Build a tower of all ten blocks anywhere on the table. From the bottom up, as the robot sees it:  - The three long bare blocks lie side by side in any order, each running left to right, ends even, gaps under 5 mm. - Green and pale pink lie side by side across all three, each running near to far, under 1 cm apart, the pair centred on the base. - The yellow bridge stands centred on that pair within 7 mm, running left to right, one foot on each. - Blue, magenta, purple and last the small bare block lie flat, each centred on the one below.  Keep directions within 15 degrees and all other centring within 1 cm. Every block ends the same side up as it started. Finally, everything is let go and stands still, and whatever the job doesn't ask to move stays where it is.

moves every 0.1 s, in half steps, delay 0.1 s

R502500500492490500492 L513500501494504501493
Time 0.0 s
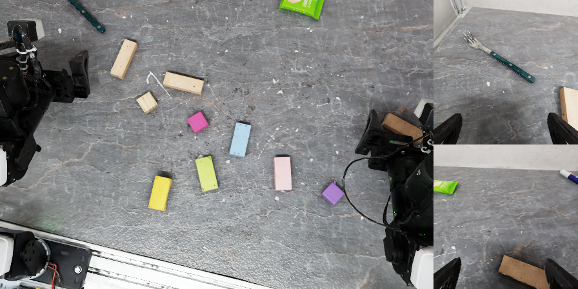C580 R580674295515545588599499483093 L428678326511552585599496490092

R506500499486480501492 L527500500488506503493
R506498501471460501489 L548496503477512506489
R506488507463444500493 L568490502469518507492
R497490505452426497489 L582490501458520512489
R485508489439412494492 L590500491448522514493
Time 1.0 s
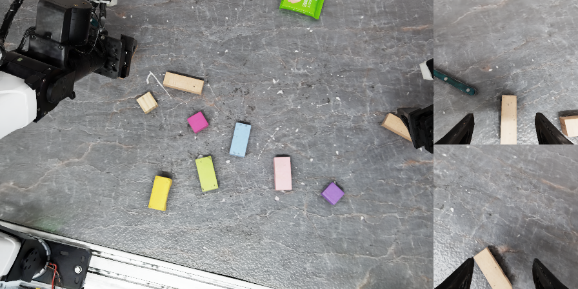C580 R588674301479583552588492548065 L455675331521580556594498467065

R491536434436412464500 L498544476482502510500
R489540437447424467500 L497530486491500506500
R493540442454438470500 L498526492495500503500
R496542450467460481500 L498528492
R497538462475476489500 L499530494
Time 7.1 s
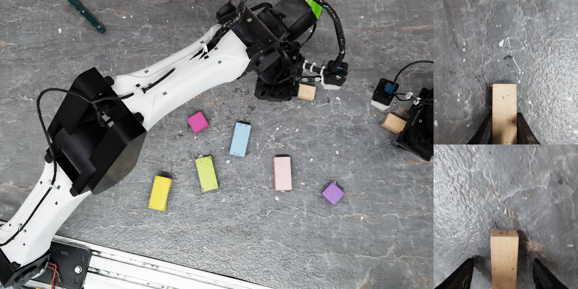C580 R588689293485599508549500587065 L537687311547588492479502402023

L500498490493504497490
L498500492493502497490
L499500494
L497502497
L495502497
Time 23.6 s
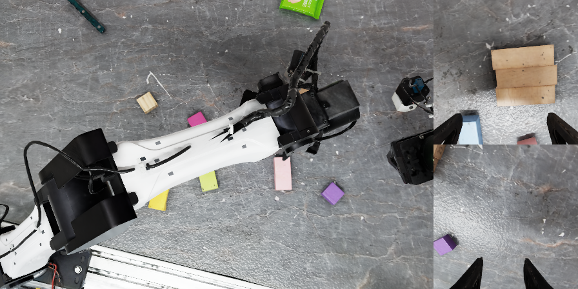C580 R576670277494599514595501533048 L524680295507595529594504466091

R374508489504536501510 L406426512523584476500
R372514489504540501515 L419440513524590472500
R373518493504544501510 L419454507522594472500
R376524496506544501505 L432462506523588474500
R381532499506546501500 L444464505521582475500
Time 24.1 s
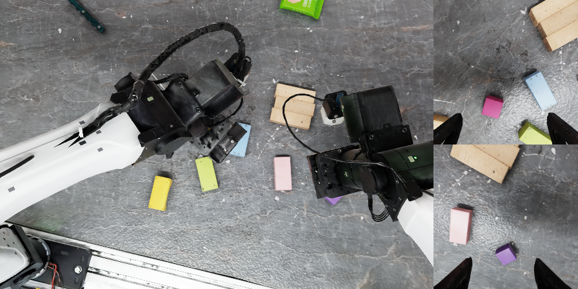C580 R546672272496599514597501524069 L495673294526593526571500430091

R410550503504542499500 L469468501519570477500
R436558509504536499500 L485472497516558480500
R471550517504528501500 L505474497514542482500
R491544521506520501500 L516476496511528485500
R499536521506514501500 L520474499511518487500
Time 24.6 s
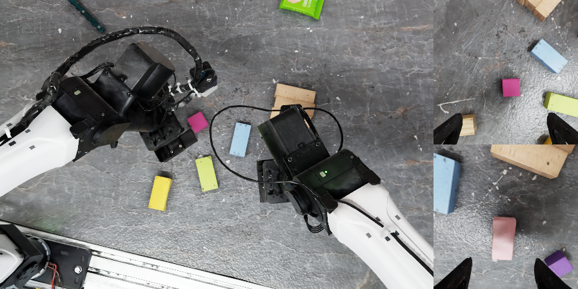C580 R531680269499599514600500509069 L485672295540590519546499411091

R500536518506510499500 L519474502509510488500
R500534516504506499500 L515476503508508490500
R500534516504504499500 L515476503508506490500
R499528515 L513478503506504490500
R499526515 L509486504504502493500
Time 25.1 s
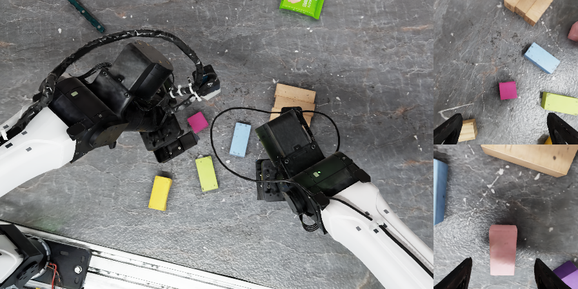C580 R530685270499599515600500505069 L486670295544588519541500409091

R499518515 L504494501
R501516512
R503512512
R502512510
R502512510
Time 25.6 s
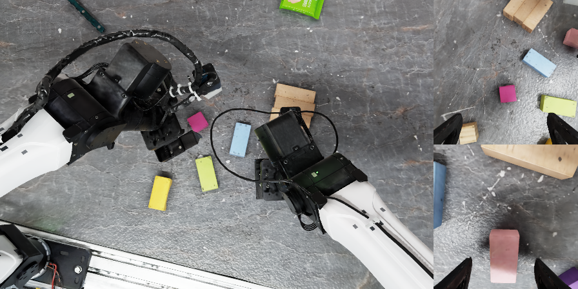C580 R530686270498599516600501505069 L487669295546586520540500408091

R502512510
R504510507
R503504505
R503500505
hold
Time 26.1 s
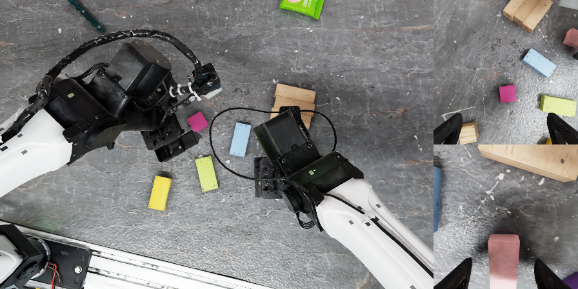C580 R530688271499599517600500505069 L487669295546586520540500408091

hold
hold
hold
R500502498500500500460
R500500498500500500460
R500500498500500500470
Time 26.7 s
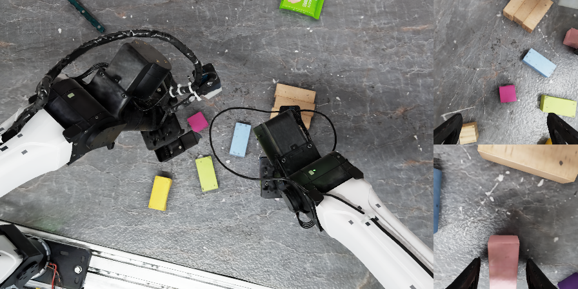C580 R530688272499599517600500504041 L487669295546586520540500408091

R500500500500500500490
R500500500500500500492
R500500500500500500493
R500500500500500500493
R500472498500500500472
R501444498
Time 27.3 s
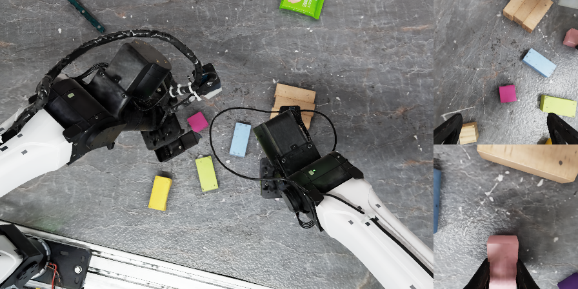C580 R530688272499599517600500504028 L487669295546586520540500408091

R509428522500506500490
R517416554502512501490
R526428593504522501490 L506502482500504502500
R540450610500526500490 L513502466500508502500
R545480611495528497490 L524510435500514500500
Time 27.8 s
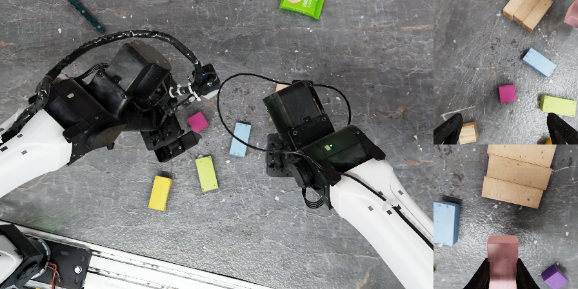C580 R532677282500598519600501496028 L487669294546587520539500408091

R543494605493528497490 L534516410500518500500
R532502583496522499490 L538530399502520500500
R522508567498518500490 L541538404502520500500
R512512534498510500490 L532544437504512499500
R506512517 L527548465505504497500
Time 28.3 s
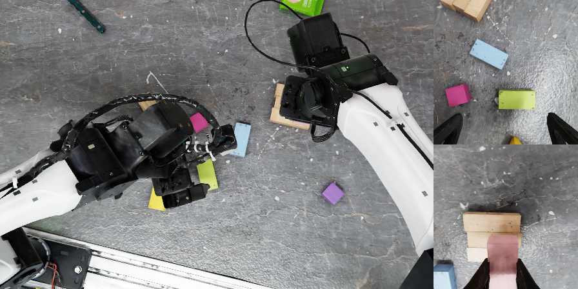C580 R539679301504599516598500480028 L493675273547588510523498403091

R502510508 L519542493505498497500
R498508509 L515540505505496497500
R500512508 L514534509
R501516504 L512532509
R500516502 L512532507
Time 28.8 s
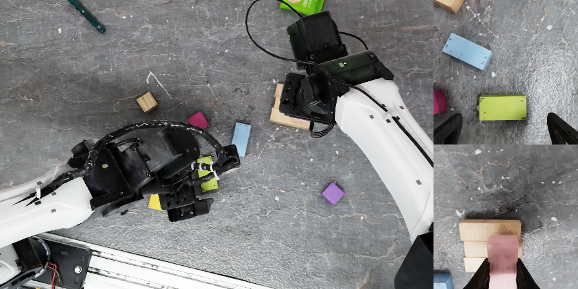C580 R540681302504599516598500479028 L494682270549587510522499402091

R501512504 L510530506
R501508504 L510526506
R501508504 L508522506
R500506502 L507518504
R500504502 L505516503
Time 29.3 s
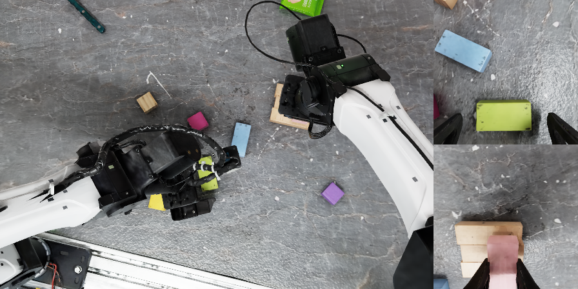C580 R540683302504599516598500479028 L495686271550586511522500402091

R500504502 L503514503
R500504502 L503512503
L502514501
L502514501
L500510500
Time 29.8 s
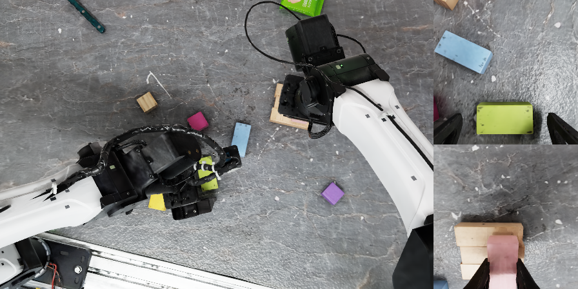C580 R540684302504599516598500479028 L496686271550586511522500403091

L502504501
hold
hold
hold
hold
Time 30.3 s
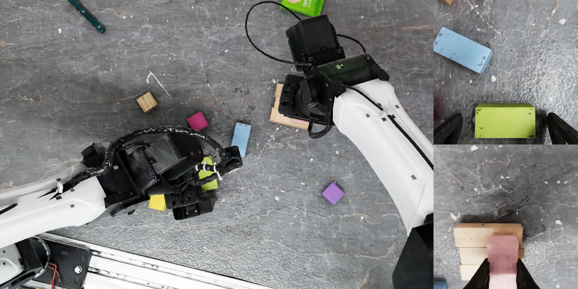C580 R540684303504599516598500478028 L496688271549586512523500403091

hold
R500498500500500500522 L500498500500500500460
R500500500500500500522 L500498500500500500460
R500498500500500500520 L500498500500500500478
L500500500500500500492
L500498500500500500492
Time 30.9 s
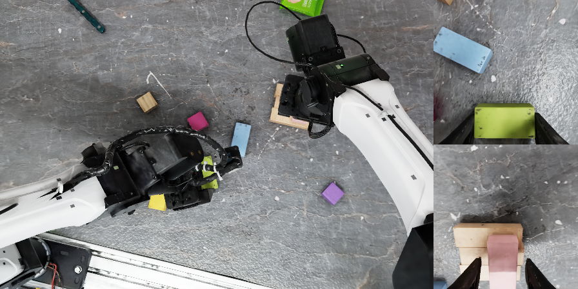C580 R540684303504599516598500478049 L496688271549587512523500403059

L500498500500500500492
R500468500 L500470500
R500436498 L500442498500500500460
R510420473 L500442500
R521412450502498500500 L502454501
R541424402 L496480499
R554438370500496500500 L491496496
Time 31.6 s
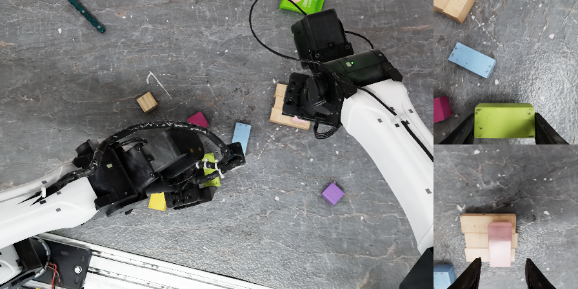C580 R541676299504599516598500478049 L496681271550586512523501403059

R562460352 L515476519499508502490
R560472354500494500500 L536456541500516500490
R550484371502492501500 L571450574501528498490
R543492385502492501500 L585462589500538500490
R529496415502492501500 L589484588497546503490
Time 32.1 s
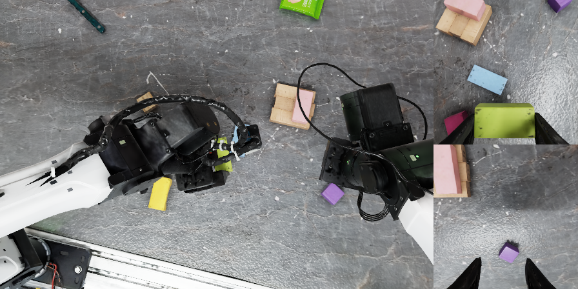C580 R554670271505599516597499477049 L504674280550586511518502402059

R522500437500492502500 L587494582495552505490
R510500465500492502500 L583500575495554503490
R503500479498492500500 L580502569494554501490
R497498488498492500500 L559516550492546502490
R496498491499494502500 L543526533491540504490
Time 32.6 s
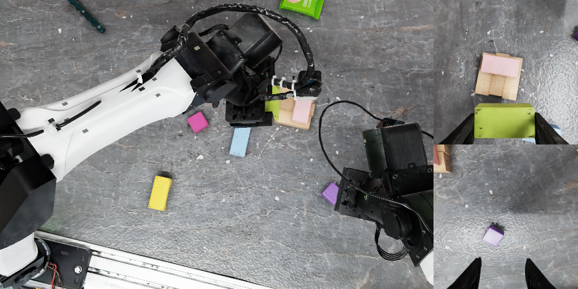C580 R558670262504598517598499478049 L525672302551586500493505400059

R496498491 L514536505489528505490
R496498491 L498536490490520502490
R498498490 L488536482490512502490
R498498492 L491536488492508500490
R499498496 L497536488492506500490
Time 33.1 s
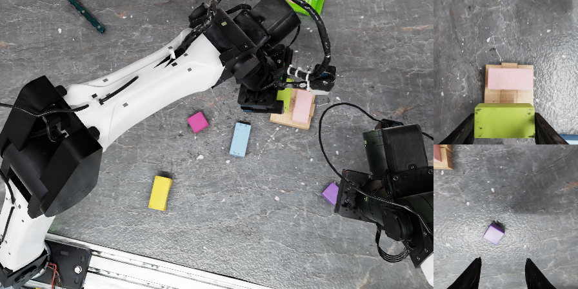C580 R558670261503599517598500480049 L529677306548587493480503402059

L504538489491506498490
L509534488491506498490
L513532487491504498490
L512524489493504497490
L514518489493504497490
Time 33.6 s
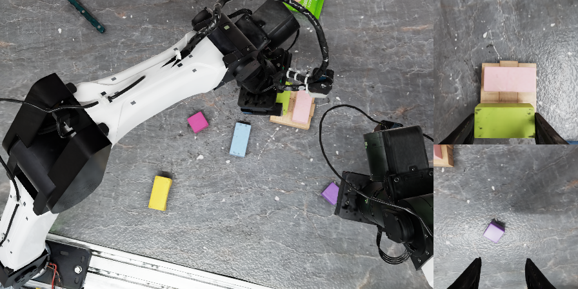C580 R557669261503599516598500481049 L530681306548588492480502402059

L514510489495504497490
L512508489495504497490
L511506493495504495490
L509504494495502495490
L507504496495502495490
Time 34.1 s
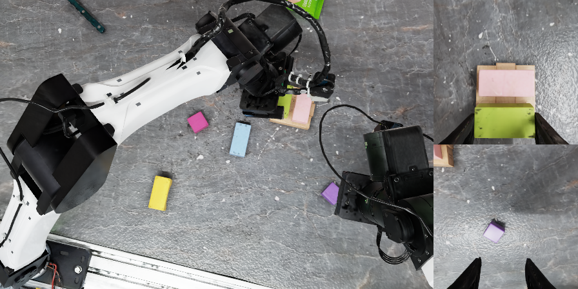C580 R557669261503599516598500481049 L531682305547588492479502402059

L507504494495502495490
L505506495495502497490
L503504495
hold
hold
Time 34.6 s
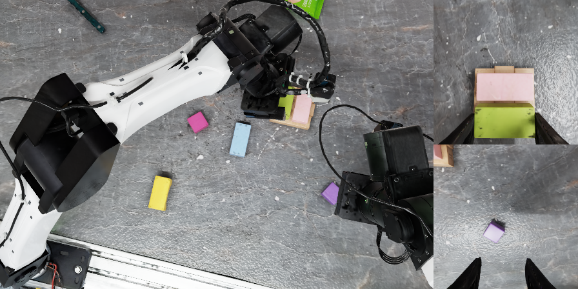C580 R557669261503599516598500481049 L531683304549587490478501402059

hold
hold
hold
L500498502500500500522
L499498502500500500522
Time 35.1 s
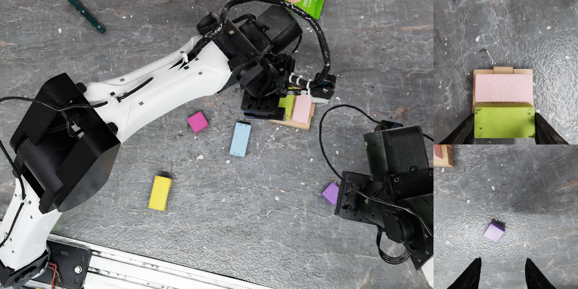C580 R557669261503599516598500481049 L532683304549587489478500402060

L500498502500500500520
hold
hold
hold
L496468499
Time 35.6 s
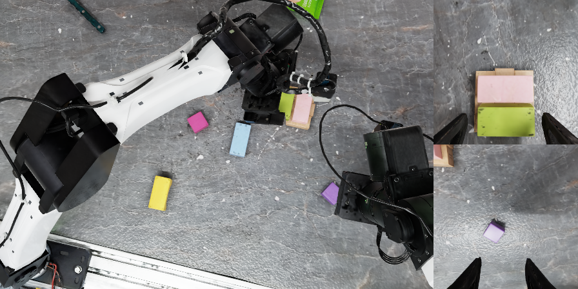C580 R557669261503599516598500481049 L532683304549586489478501402080

L495434497
R480500501501500498505 L469424499500492500500
R459500501501500498505 L438428500499484502500
R418500503502500500508 L392442497499472502500
R390498505502504500506 L366444505500462500500
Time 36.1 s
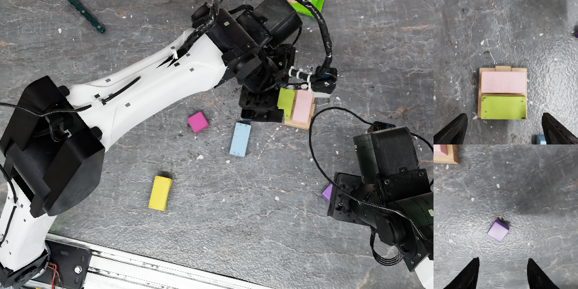C580 R554670260503599516598500483054 L528676303549587489481499402080

R367494511502508500508 L355450512504456499500
R359494513504512501505 L361456522509454496500
R359496511504516499508 L366468523512454497500
R360498506504518499506 L363478522512454497500
R360498506504518499500 L361482522512454499500
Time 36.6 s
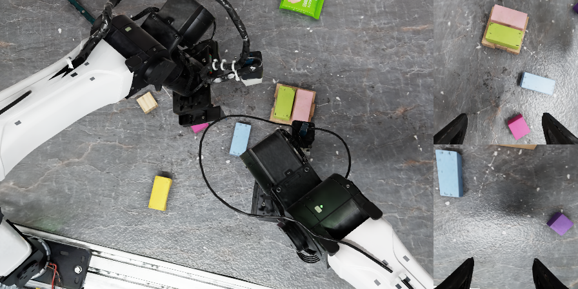C580 R525671261502599515599500487067 L499670303549587499507495400080

R362500506504516499500 L361484521512454499500
R364504506503514497500 L361486521513454501500
R363508504503514497500 L360492517511454502500
R369514500501512496500 L372496514509460504500
R376518498501512496500 L383500511509466504500
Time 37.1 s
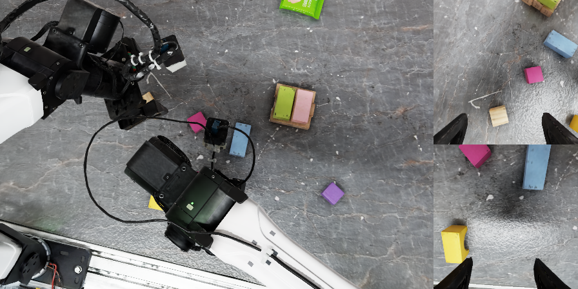C580 R492672262501599516599502484068 L471669305548586515537496407080

R407526499501510494500 L414500508507474504500
R434534497500508492500 L433504502507482504500
R475534498500508492500 L461502499507490504500
R496532499502506491500 L479502497505496505500
R506528499503504493500 L487500499507500504500
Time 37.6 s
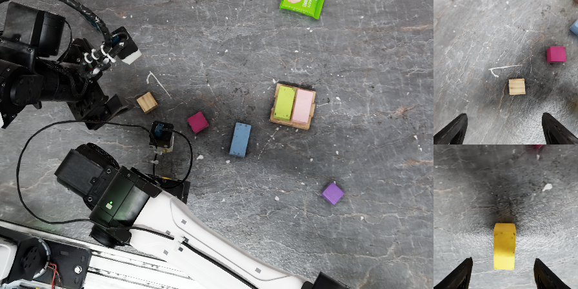C580 R474678262502599515598501482068 L458669307545586523551497414080

R506530501503504495500 L490498500507500504500
R506538499503502495500 L490498500507500504500
R506540499503502493500 L490498500507500504500
R504536501503502493500 L490500500505500505500
R504532501503502495500 L492500500505498505500
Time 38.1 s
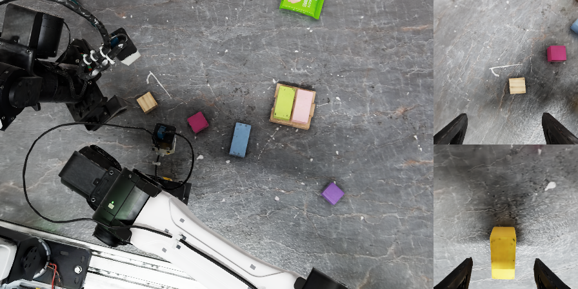C580 R474682262502599515598501480068 L457669306544586524550498414080

R506524499503500495500 L494500501
R508518498503500495500 L496502501
R506512499503500495500
R506512499503500495500
R508512498503500493500
